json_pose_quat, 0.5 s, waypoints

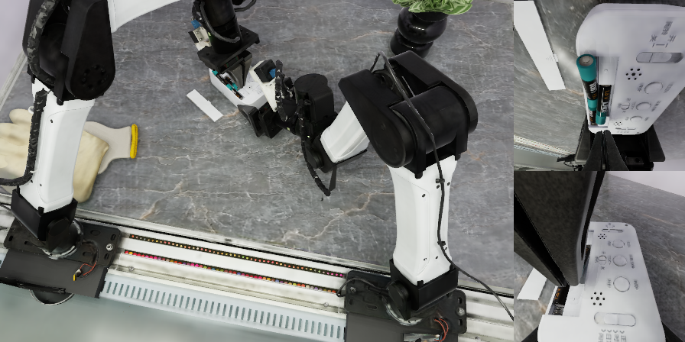R 358 18 19, 52 77 -37, 83 -56 0, 75. L 355 49 74, -17 -24 -96, 80 -61 1, 0. Camera -104 -73 710, 39 8 -92, 18 -98 -1
{"right": {"position": [0.358, 0.018, 0.019], "rotation": [0.264, -0.731, -0.389, -0.494], "gripper": 0.075}, "left": {"position": [0.355, 0.049, 0.074], "rotation": [0.070, 0.886, 0.439, -0.133], "gripper": 0.000}}

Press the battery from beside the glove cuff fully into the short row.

{"right": {"position": [0.356, 0.016, 0.013], "rotation": [0.258, -0.740, -0.388, -0.485], "gripper": 0.034}, "left": {"position": [0.348, 0.042, 0.075], "rotation": [0.086, 0.887, 0.427, -0.152]}}
